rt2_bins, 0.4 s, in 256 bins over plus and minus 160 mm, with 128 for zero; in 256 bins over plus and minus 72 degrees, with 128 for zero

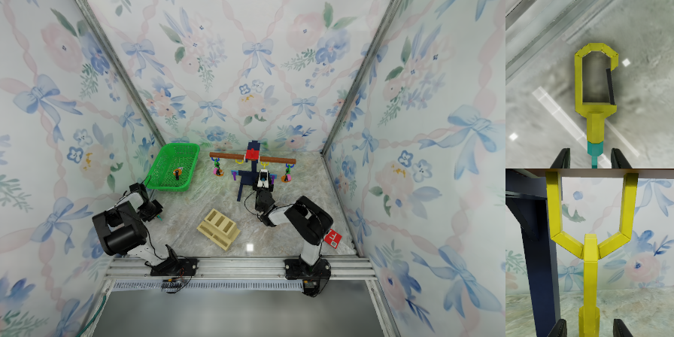R 393 -112 220, 99 -11 11, -11 -99 2, 33. L 242 474 36, 10 14 -98, 78 -63 -1, 31. Camera -121 -56 898, 63 0 -78, 0 -100 0

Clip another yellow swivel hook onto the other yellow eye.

0 92 132 115 128 135 129 162 128 129 122 128 128 128 165
